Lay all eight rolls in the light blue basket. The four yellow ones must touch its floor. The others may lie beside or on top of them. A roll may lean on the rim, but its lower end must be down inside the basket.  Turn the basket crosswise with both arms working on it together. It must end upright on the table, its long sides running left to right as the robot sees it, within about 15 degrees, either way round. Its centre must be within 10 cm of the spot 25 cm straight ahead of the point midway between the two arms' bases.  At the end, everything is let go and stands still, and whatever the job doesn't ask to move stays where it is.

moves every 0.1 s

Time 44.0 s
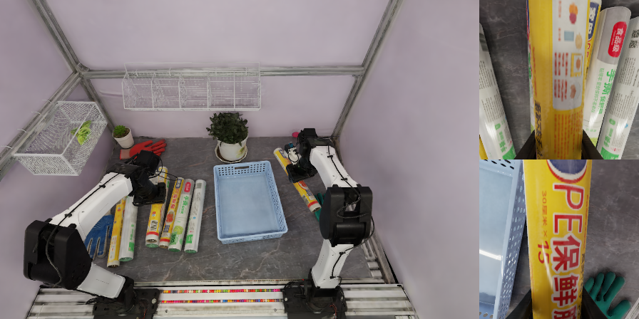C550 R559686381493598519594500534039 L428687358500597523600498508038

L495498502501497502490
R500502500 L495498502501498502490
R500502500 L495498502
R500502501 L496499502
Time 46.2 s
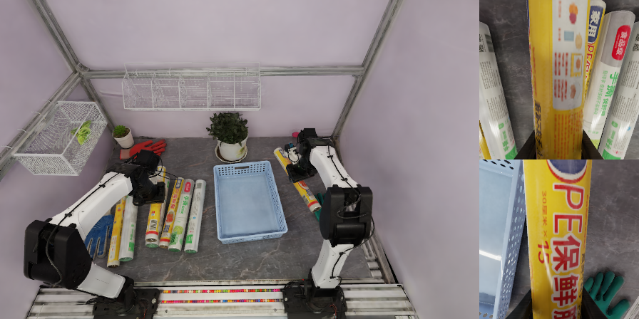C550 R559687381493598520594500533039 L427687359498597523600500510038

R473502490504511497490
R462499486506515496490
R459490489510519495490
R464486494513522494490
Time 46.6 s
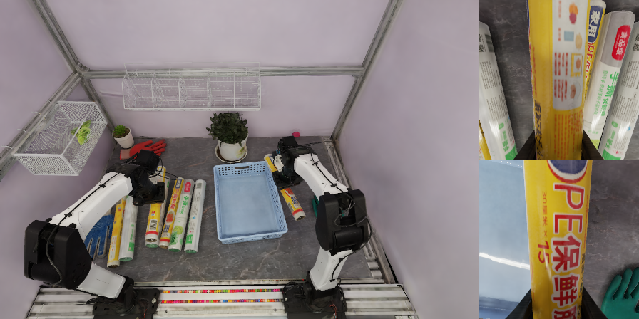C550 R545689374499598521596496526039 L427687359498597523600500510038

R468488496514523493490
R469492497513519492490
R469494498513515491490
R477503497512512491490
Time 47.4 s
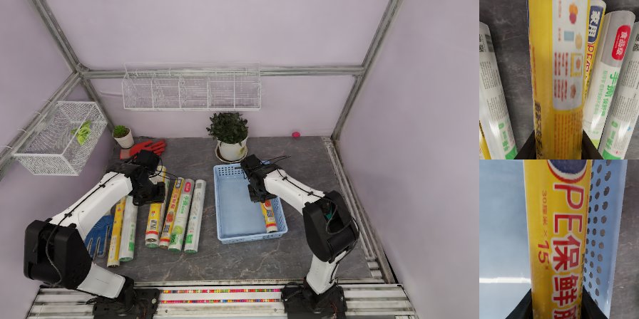C550 R528698368515594530598481511039 L427687359498597523600500510038

R509541508493504497490
R509535508495503498490
R507529506497502499490
R505519505
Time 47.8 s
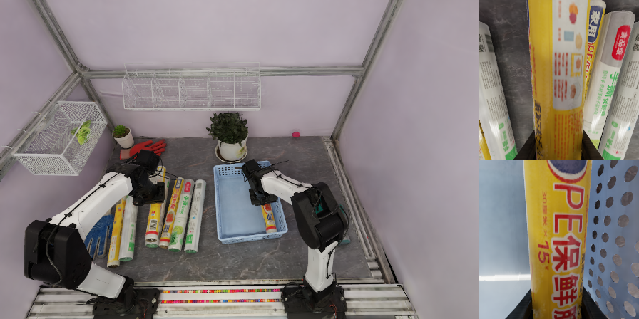C550 R530709369518596523598480509039 L427687359498597523600500510038

R503515505
R504513505500501499490
R505514504
R505511502
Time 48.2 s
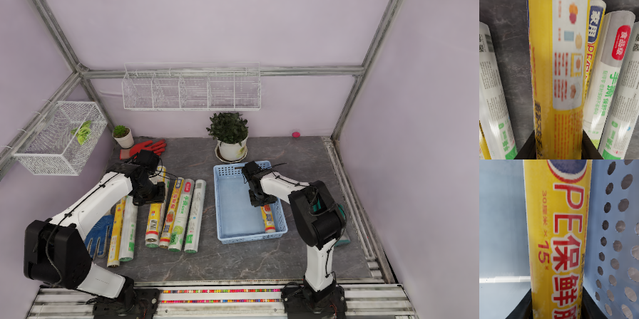C550 R530712370517596524598480509039 L427687359498597523600500510038

R505508501
R505505501499500498514 L515500503501499501490
R505504501499500498508 L529499505
R505505501498500498507 L542499508502500502490
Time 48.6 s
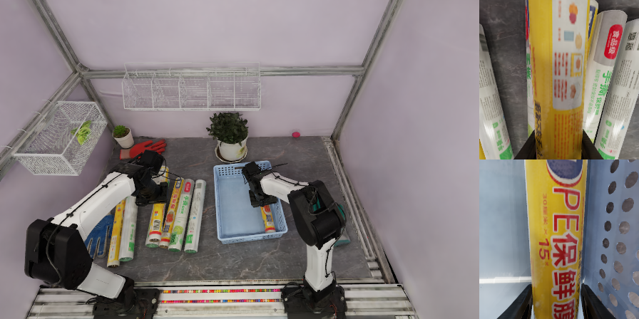C550 R530713370517596524598480509047 L432686359499597524600499509038

R505504500 L545499511502499503490
R502494500 L542501511502497505490
R499482500 L539501511502495505490
R497467501 L533501509501495505490
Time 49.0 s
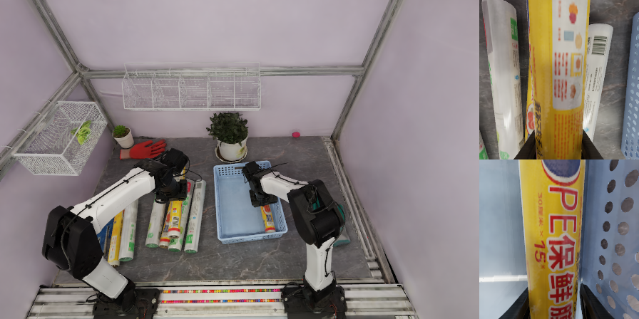C550 R530713370518596523598480509046 L446686362499596526600500507038

R496456500 L526501507501495505490
R496448498 L522502505500495506490
R498454496 L514503503500496506490
R498454494 L521503504500497506490
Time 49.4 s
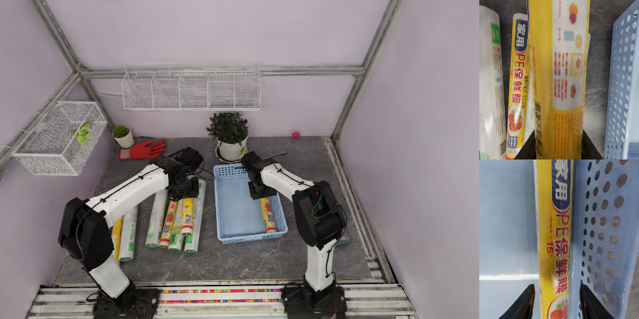C550 R529701373517596523598480509046 L456685364497596528600501509038

R498455492 L528502504501497507490
R509455487500501500500 L537502507501498507490
R521455482500501502500 L540503506501498507490
R521466482 L523504503500497506490
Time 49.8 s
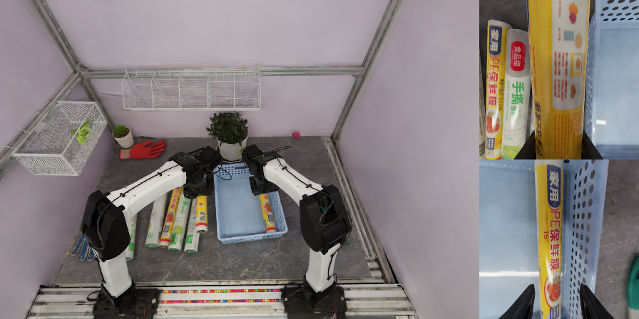C550 R531690371517596524598481508046 L469685366496595529600502509038

R528478480499500503500 L521504503501497507490
R533491477497499504500 L524504502501497508490
R538496474496499505500 L533504506502497509490
R538492478499498507500 L539506504502498510490
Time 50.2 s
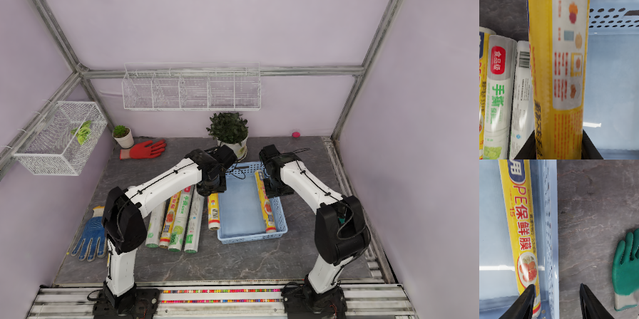C550 R543688364515597519598483506046 L480684369494595532599503510038

R535489481501497507500 L536509501502497512490
R533490482501496508500 L533510500503497514490
R532491483501496508500 L520521494502496515490
R532493482500496508500 L509532488501497515490
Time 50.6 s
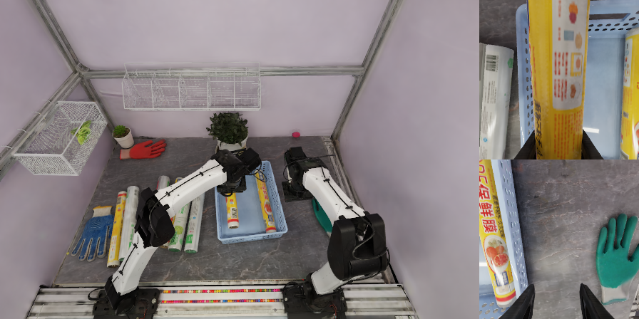C550 R557686359510598518599489504046 L495686370490593535599507511038

R532493482500495507500 L494544487496497513490
R530493482500495507500 L488548491493498510490
R518494485500494506500 L489541496494498508490
R514495485500494506500 L492540499494499506490
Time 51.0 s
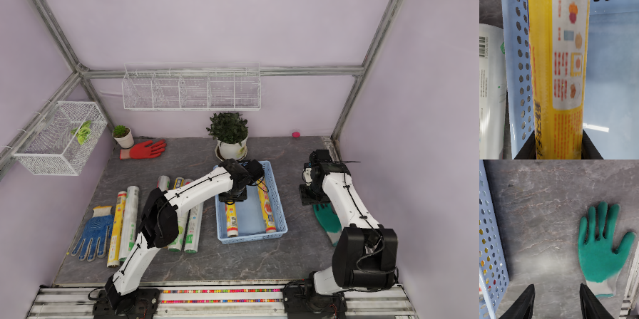C550 R569685355506598518600494504046 L493696367483594530598515511038

R512496485500494505500 L494537501493499504490
R512496485500495505500 L493537499492499503490
R511495486500496505500 L493535498492500504490
R504495489500496504500 L493533496494501504490
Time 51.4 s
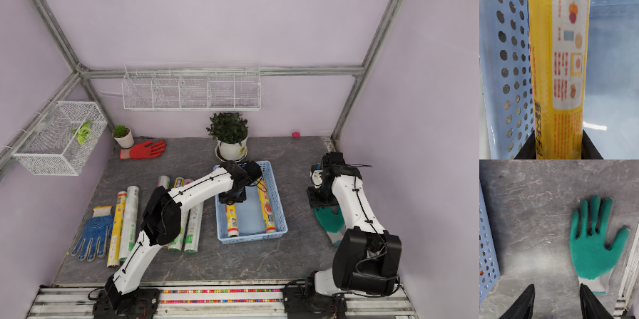C550 R575685352503598517600496506046 L493702368484595526598514512038

R499495491500496504500 L495529496495501504490
R496495492500497503500 L494527495495501505490
R496495493501498503500 L495524497496501504490
R497495494501498503500 L493524497496501505490
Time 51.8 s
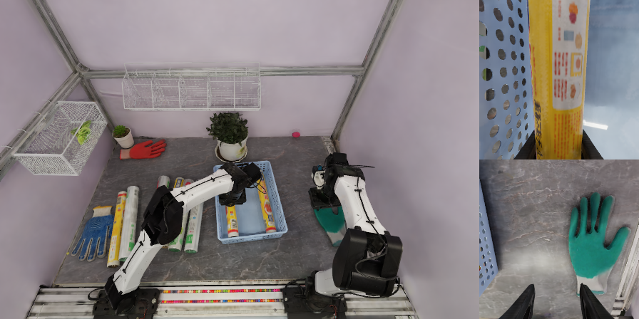C550 R576685351501599517600497508046 L493706368484596525598513512038

R497495494501499503500 L492525497496501505490
R497495493501499503500 L492525496496501505490
R496495494501499503500 L492523495496501506490
R495496494 L492520495496501506490
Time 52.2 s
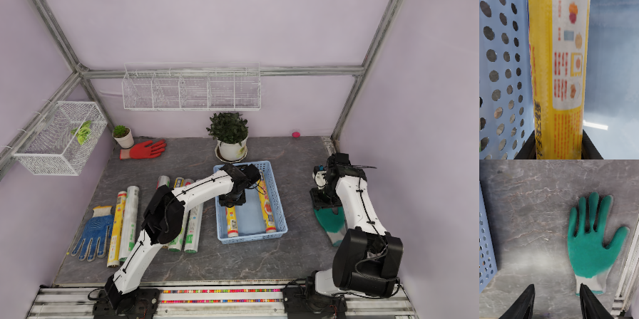C550 R577685351501599517600498508046 L493708368484596525598513512038

R495496494 L493517495496501506490
R495496494 L493516495497501505490
R495495495 L493515496497500505490
R495496496 L493515495497501505490
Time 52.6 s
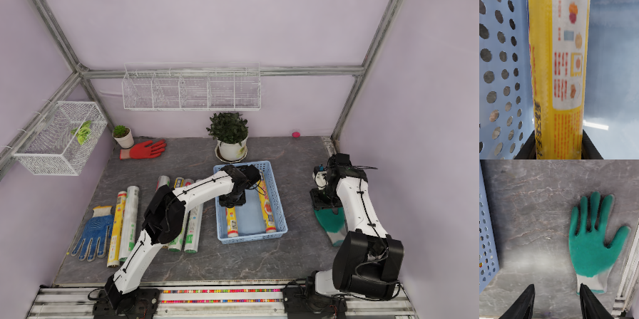C550 R576684350499598518600499508046 L493710368484596524598514511038

R497498497 L493513496497500505490
R498500498 L494509496498500504490
L495504498499500503490
L496500499
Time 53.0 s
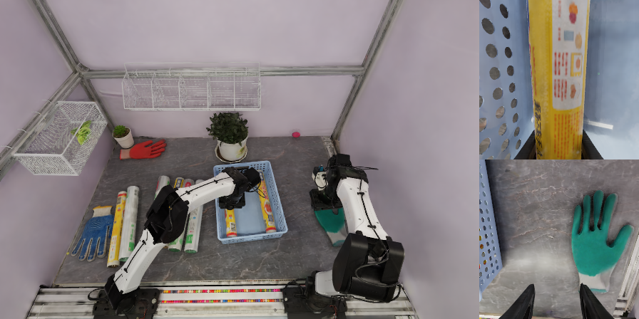C550 R576684350498598518600500508046 L492713367481596522598517511038

L497498500
L498498500
L498499500
L499498501
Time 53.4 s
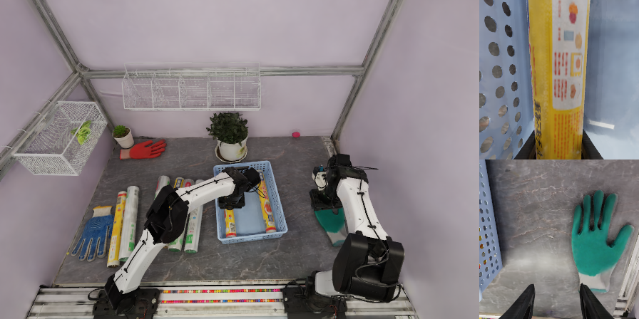C550 R576684350498598518600500508046 L491713367481596521598518511038

hold
hold
hold
hold
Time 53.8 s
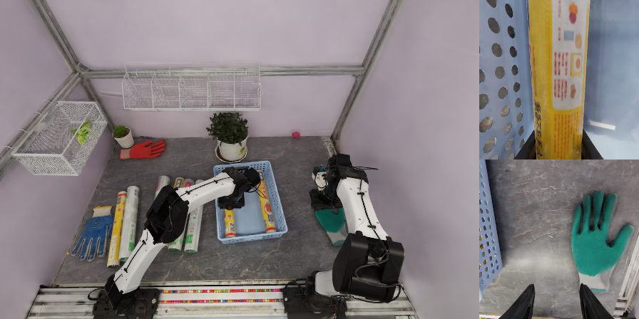C550 R576684350498598518600500508046 L491713367480595522598518511038

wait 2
L501499500500500499514
L501499500500500499508
L501499500500500500507
hold
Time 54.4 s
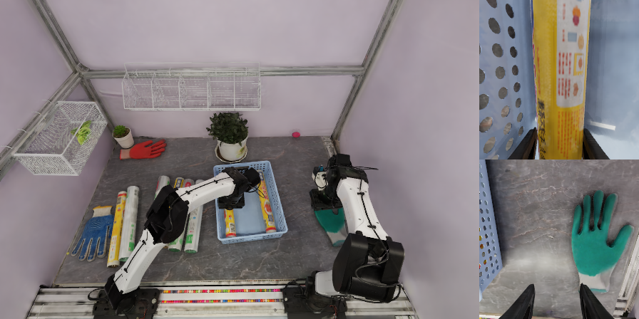C550 R576684350498598518600500508046 L491713367480595522598518511046

hold
hold
hold
L502490501
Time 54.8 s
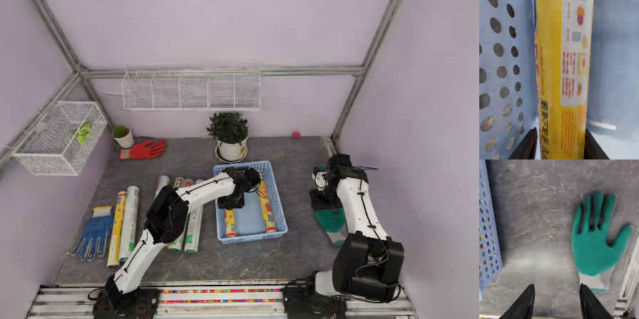C550 R576684350498598518600500508046 L491712367480595522598519511046

L503482501
L506460501501500493500
L506444499501500488500
L505443497500500486500
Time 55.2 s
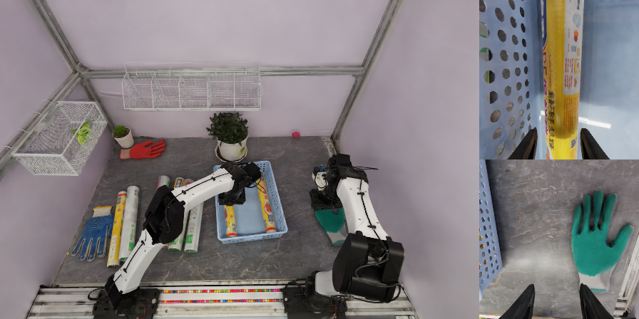C550 R576684350498598518600500508046 L492704368484596523598514511046

L506442498500500485500
L492451497500501488500
L478461494498503493500
L464475491497504496500
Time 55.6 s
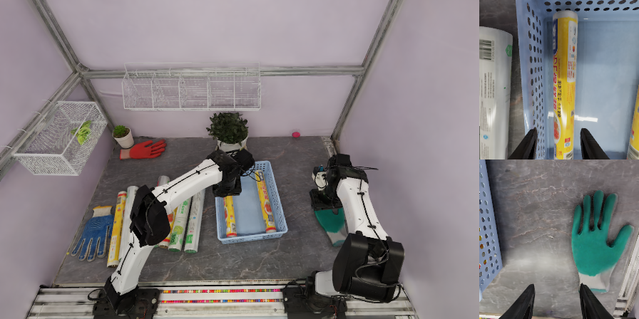C550 R576684350498598518600500508046 L489689368493597525599505511046

L459484492498505497500
L458492492498505496500
L463494496500506495500
L467494498501506494500
